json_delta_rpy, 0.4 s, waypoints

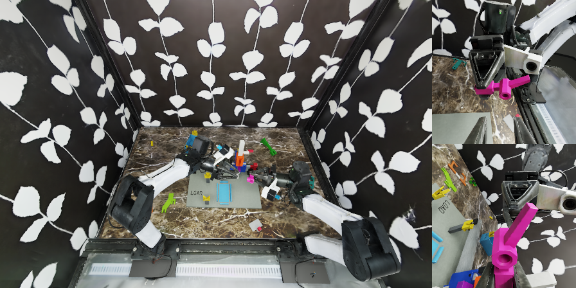R 247 -97 224, 21 98 -6, 36 -2 93, 15. L 238 -20 248, -28 -94 -18, -92 21 32, 26. Camera -124 59 883, 63 0 -77, 1 -100 1

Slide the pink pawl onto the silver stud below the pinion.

{"right": {"position": {"x": 1.0, "y": -0.7, "z": 0.0}, "rotation": {"roll": 0.2, "pitch": -3.0, "yaw": 0.0}, "grip": 0.00}, "left": {"position": {"x": -12.6, "y": -39.2, "z": -8.3}, "rotation": {"roll": 0.2, "pitch": 0.5, "yaw": -0.6}, "grip": 0.28}}
